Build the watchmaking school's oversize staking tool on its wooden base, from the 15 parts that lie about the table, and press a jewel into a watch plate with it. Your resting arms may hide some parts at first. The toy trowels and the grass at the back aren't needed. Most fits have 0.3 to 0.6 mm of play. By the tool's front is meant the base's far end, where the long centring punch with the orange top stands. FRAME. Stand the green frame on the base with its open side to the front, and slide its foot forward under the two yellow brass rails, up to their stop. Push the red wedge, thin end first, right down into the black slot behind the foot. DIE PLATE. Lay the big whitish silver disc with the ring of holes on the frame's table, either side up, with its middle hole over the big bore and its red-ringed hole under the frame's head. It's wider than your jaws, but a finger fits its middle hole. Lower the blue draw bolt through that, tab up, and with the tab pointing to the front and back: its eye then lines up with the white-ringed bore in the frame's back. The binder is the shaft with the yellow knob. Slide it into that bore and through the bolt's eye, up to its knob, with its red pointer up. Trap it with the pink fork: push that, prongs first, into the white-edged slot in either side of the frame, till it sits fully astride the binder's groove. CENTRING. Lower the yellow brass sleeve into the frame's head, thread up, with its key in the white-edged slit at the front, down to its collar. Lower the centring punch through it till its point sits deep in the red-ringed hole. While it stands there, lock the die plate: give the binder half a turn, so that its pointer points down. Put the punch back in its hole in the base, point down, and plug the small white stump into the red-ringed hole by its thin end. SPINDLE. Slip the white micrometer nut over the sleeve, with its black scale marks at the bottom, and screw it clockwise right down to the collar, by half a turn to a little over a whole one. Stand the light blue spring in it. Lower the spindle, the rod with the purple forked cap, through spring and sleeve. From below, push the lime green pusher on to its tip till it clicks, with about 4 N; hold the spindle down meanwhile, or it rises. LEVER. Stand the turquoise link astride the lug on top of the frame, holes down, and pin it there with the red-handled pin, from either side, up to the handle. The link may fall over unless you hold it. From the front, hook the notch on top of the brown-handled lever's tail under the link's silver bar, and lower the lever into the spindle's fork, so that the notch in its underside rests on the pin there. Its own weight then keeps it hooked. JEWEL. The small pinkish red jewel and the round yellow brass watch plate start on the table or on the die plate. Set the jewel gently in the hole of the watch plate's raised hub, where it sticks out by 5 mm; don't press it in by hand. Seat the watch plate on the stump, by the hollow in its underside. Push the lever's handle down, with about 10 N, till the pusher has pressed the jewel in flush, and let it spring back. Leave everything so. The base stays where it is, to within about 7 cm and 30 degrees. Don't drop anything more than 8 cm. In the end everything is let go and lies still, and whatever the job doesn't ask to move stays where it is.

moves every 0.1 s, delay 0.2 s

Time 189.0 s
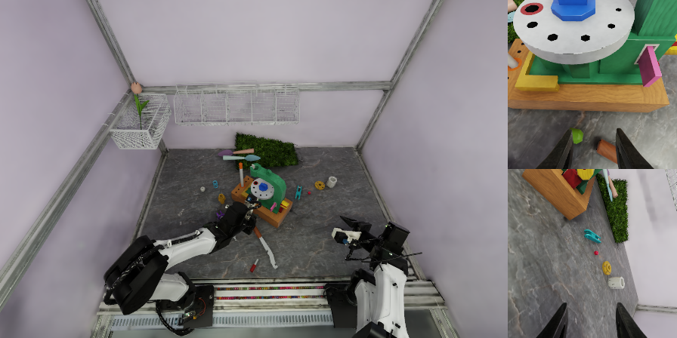C551 R581690335453546576520422560042 L495699352544562565583499444041

L463493505493500503505
L466488507494501502505
L467484510495501502500
L468483514497500502500
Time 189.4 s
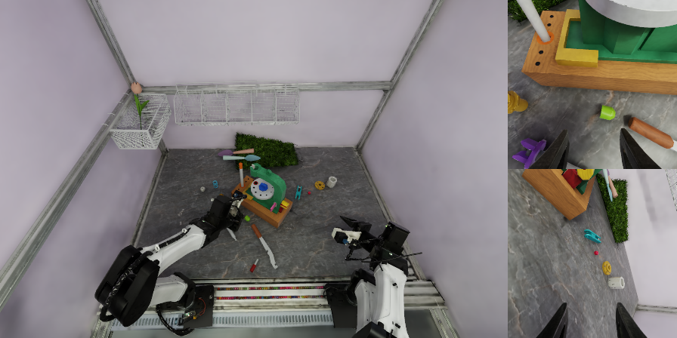C551 R581690335453546576520422560042 L480701354537571560586498449048

L470485517497500502500
L471487518498499502500
L477494524498499502500
L484499525498499501500
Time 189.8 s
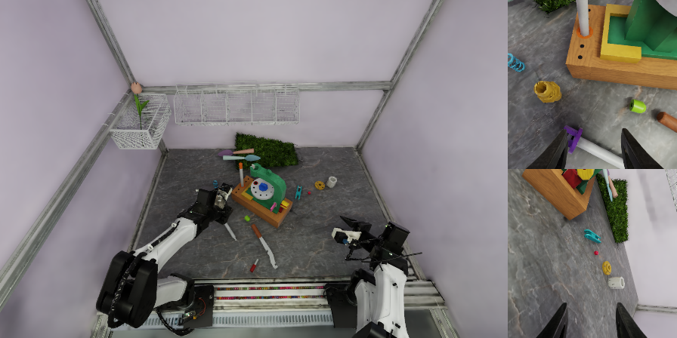C551 R581690335453546576520422560042 L467698360532574559589498454048

L490501525498500501500
L493498524500500500500
L494494522501500500500
L497492517
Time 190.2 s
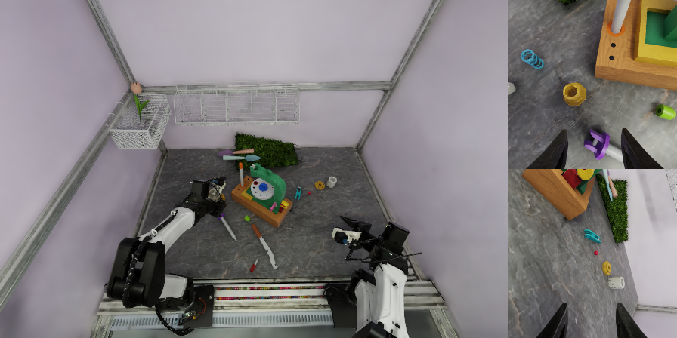C551 R581690335453546576520422560042 L462701366528578556590499456048

L499492515502500499500
L500494514
L500495515501499499500
L500495516
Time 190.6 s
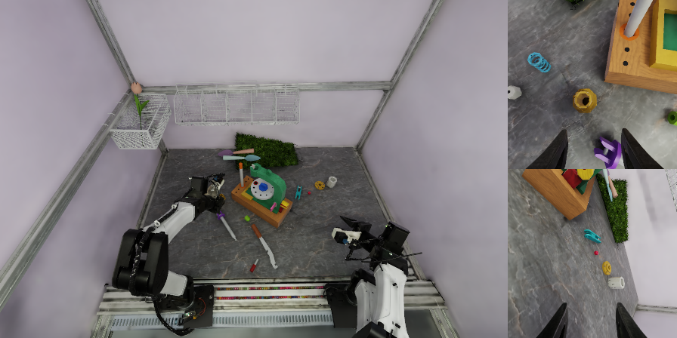C551 R581690335453546576520422560042 L460702369527579555590499457048

L500493516
L499492516502499499500
L499492515
L500491513
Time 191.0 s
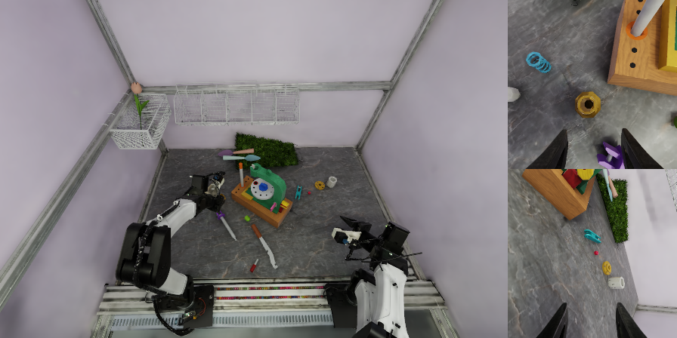C551 R581690335453546576520422560042 L459704371527580554591498458048

L501491510
L501490509
L501490509
L501490509
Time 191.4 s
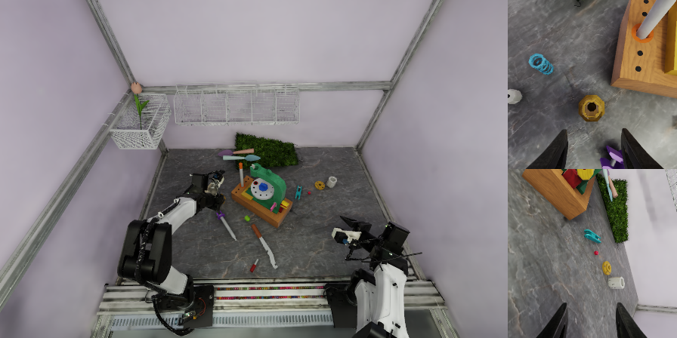C551 R581690335453546576520422560042 L459704372526580554591498458048

L501490509
L502492507
L502496503
hold
hold
